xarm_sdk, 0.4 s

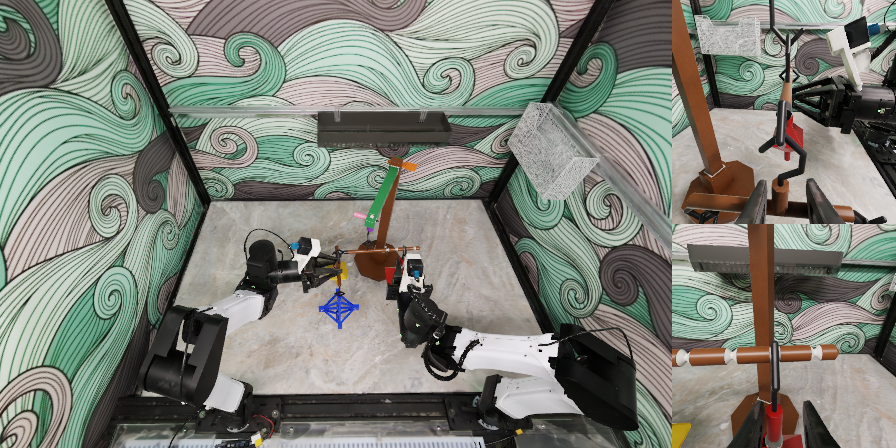R 290 -105 237, 100 -5 3, -5 -100 4, 28. L 286 67 228, 13 -99 -1, -99 -13 0, 31. Camera -135 75 876, 65 -1 -76, -1 -100 1
right.set_servo_cartesian([290.1, -105.4, 236.8, 53.1, -87.1, 124.1])
right.set_gripper_position(259)
left.set_servo_cartesian([286.0, 66.5, 227.9, -171.9, -89.3, -90.6])
left.set_gripper_position(279)

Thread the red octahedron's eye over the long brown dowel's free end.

right.set_servo_cartesian([290.1, -105.4, 237.3, 48.7, -87.2, 128.4])
left.set_servo_cartesian([284.3, 74.6, 228.7, -165.7, -89.3, -96.8])
left.set_gripper_position(286)
